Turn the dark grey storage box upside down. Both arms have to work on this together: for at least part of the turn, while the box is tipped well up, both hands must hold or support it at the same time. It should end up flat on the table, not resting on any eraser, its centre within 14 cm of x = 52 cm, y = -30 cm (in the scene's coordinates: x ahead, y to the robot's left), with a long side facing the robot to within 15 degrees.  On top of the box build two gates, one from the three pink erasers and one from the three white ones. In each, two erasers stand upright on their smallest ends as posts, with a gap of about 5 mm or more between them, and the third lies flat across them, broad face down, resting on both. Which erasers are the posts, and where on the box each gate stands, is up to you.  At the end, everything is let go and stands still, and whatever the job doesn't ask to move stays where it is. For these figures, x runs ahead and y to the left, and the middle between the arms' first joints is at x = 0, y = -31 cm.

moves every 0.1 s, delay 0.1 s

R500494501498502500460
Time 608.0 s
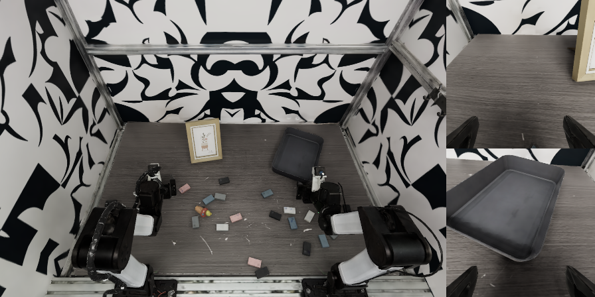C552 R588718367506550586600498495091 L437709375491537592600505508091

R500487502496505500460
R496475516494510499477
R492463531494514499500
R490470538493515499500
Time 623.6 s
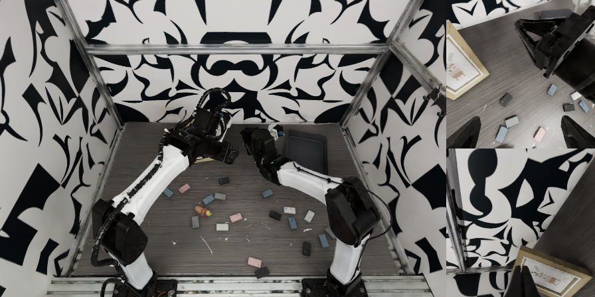C552 R518670403477525594524595481000 L503664374545575548584483449086

R498504500
R498504500
R499504500
R499504500
R499504500
R499504500
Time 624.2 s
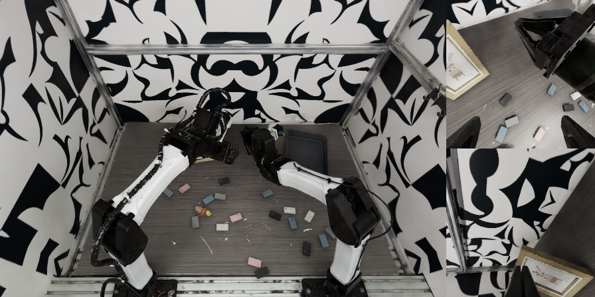C552 R517670403477525594524595481000 L503664374545575548584483449086

R500504501
R500504501
R500504501
R500504501
R500503501
R500503501
R500502501
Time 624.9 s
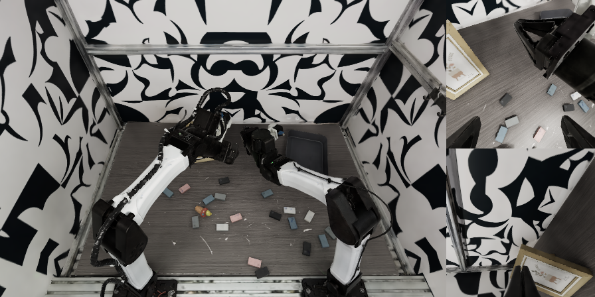C552 R517670403477526594524595480000 L503664374545575548584483449086

R500502501
hold
R500502501
R500502501
R508504502498499495540
R516507503496498491540
R527509505492496484533
R538506507491496480509
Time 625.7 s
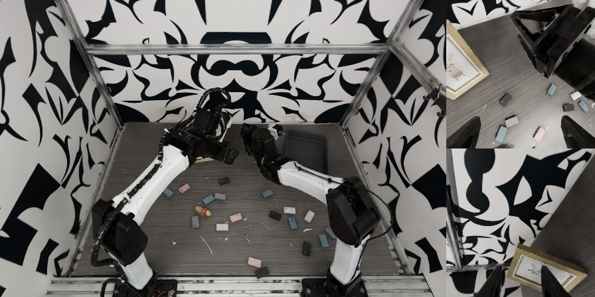C552 R519673403476531592531592477043 L503664374545575548584483449086

R542503507490495477505
R541501504490493476500
R537503502489492475500
R536506501489492475500
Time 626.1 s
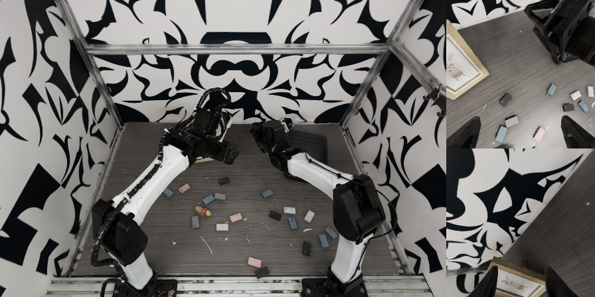C552 R532677408482546587550580468048 L503664374545575548584483449086

R534513501488492474500
R533524501487492473500
R532535502486492473500
R532545503484493472500
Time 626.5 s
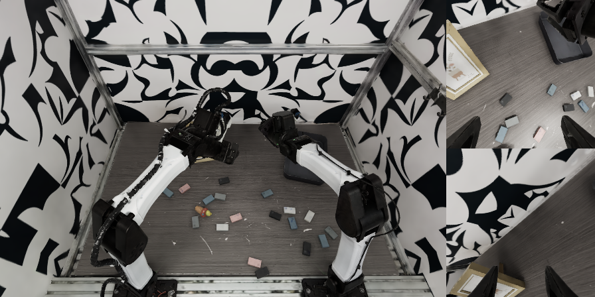C552 R541677409487555582567566466048 L503664374545575548584483449086

R532549503484493472500
R533545503485493473500
R535541503486494473500
R537538504487495473500
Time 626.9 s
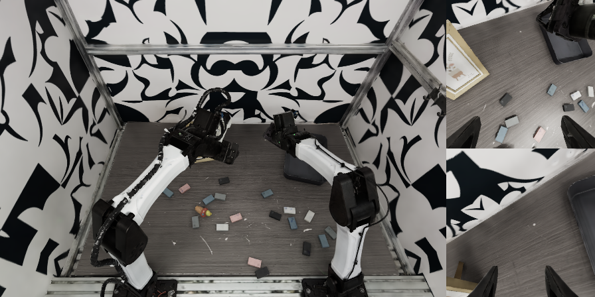C552 R550692411498571571584539464048 L503664374545575548584483449086

R538537505487495472500
R537537503487495473500
R530528501490497479500
R527524499491498481500
